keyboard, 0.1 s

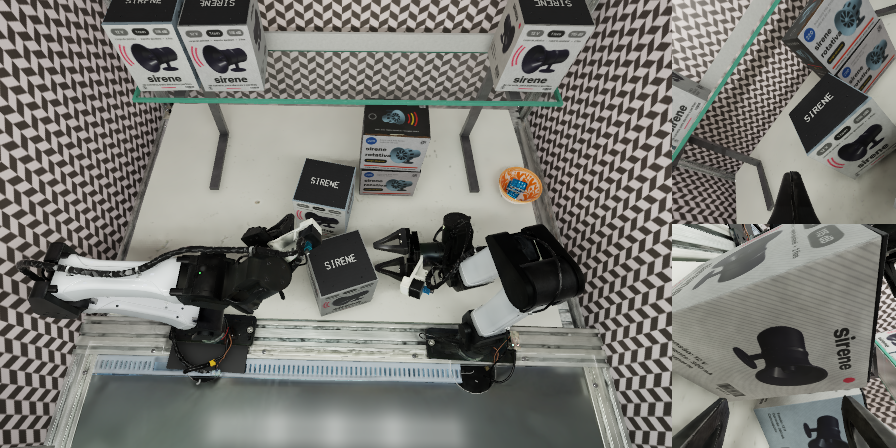R 106 824 338, -99 12 0, -11 -94 33, 75. L -92 658 349, 32 23 92, 58 72 -38, 0. Camera 919, 0 89 46, 100 0 0

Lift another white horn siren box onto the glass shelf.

R> s1 L> d3 f17 s17 e5 j3
